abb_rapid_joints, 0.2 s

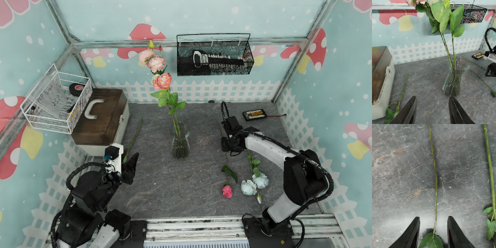R joints 24 95 65 -40 9 24, 348 -182 87, 37 -1 -93, -4 -100 0, 36. L joints -24 17 42 -35 -5 0, 190 234 313, 93 -33 -18, -33 -94 0, 39. Camera -126 52 889, 61 -2 -79, -2 -100 1
T_ROB_R: MoveAbsJ [24.4,95.0,65.2,-40.0,8.6,24.1], vmax, fine, tool0;
T_ROB_R: g_MoveTo 36.0;
T_ROB_L: MoveAbsJ [-24.4,16.7,41.8,-34.9,-5.2,-0.1], vmax, fine, tool0;
T_ROB_L: g_MoveTo 38.5;

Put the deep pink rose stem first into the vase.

T_ROB_R: MoveAbsJ [24.4,95.6,65.1,-40.7,8.7,24.0], vmax, fine, tool0;
T_ROB_R: g_MoveTo 35.7;
T_ROB_L: MoveAbsJ [-22.7,16.6,41.8,-34.8,-3.3,0.3], vmax, fine, tool0;
